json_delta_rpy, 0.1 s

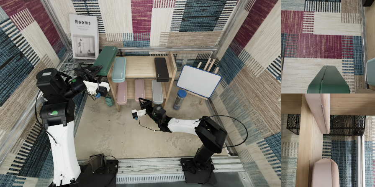R 361 51 234, 82 58 -5, 3 4 100, 19. L 291 221 568, 76 -65 -1, -2 0 -100, 26. Camera -106 58 904, 62 -1 -79, -3 -100 -1

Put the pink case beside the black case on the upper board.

{"right": {"position": {"x": 0.5, "y": 0.0, "z": -0.5}, "rotation": {"roll": -0.1, "pitch": 0.1, "yaw": 0.0}, "grip": 0.00}, "left": {"grip": 0.00}}
